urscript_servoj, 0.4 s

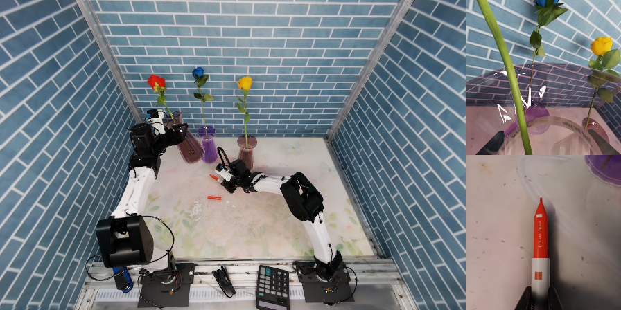R joints 41 130 86 -4 -11 -12, 409 93 17, 37 58 -72, 84 -54 0, 14. L joints 7 85 72 4 32 -24, 471 272 351, 89 -43 -14, -32 -82 47, 70. Camera -125 65 888, 64 -2 -77, -1 -100 1
servoj([0.7208, 2.2634, 1.5079, -0.0710, -0.1939, -0.2122]) # right
rq_move(216) # right
servoj([0.1228, 1.4792, 1.2600, 0.0651, 0.5648, -0.4213]) # left
rq_move(62) # left

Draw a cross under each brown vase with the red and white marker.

servoj([0.7480, 2.0346, 0.9334, 0.8380, -0.2426, -0.0569]) # right
rq_move(255) # right
servoj([0.0695, 1.3825, 1.3406, -0.0057, 0.5715, -0.5112]) # left
rq_move(176) # left
